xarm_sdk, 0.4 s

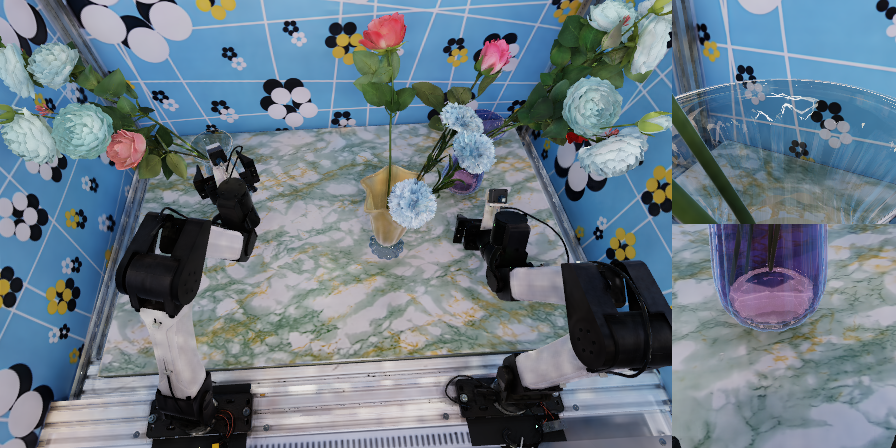R 380 -328 67, 87 -11 -47, -12 -99 1, 92. L 521 285 161, 91 41 2, 41 -91 1, 92. Camera -88 29 827, 53 -1 -85, -5 -100 -2
right.set_servo_cartesian([379.6, -328.3, 67.1, 179.1, -61.7, -6.3])
right.set_gripper_position(850)
left.set_servo_cartesian([521.4, 285.0, 160.7, 15.9, -88.9, -171.9])
left.set_gripper_position(850)

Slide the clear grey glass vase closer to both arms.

left.set_servo_cartesian([523.6, 286.5, 154.6, -139.1, -89.6, -17.7])
